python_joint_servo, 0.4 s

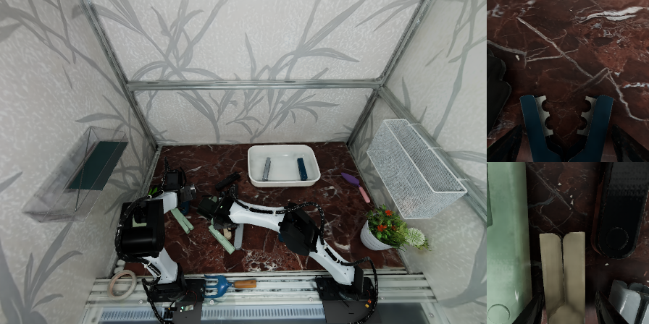R joints 65 140 117 -57 17 56, 260 136 22, 33 3 -94, 13 -99 1, 48. L joints 5 97 47 -4 -6 -10, 391 354 35, 56 15 -81, 28 -96 1, 88. Camera -121 61 882, 64 0 -77, -1 -100 -1
right.servo_j([1.136, 2.439, 2.039, -0.987, 0.303, 0.978])
right.gripper.move(0.048)
left.servo_j([0.087, 1.693, 0.816, -0.073, -0.108, -0.169])
left.gripper.move(0.088)

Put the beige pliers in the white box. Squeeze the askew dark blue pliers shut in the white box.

right.servo_j([1.134, 2.438, 2.022, -0.965, 0.292, 0.959])
right.gripper.move(0.038)
left.servo_j([0.086, 1.722, 0.787, -0.046, -0.114, -0.166])
left.gripper.move(0.078)
